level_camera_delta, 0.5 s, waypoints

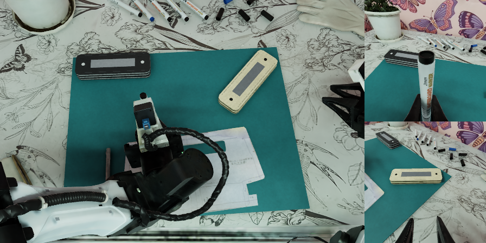R 306 604 312, -66 47 59, 66 -1 75, 30. L -61 607 267, -19 26 95, 98 -6 21, 12. Camera 712, 0 92 39, 100 0 0

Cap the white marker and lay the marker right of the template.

R500500500500500500501 L611497455419519469488
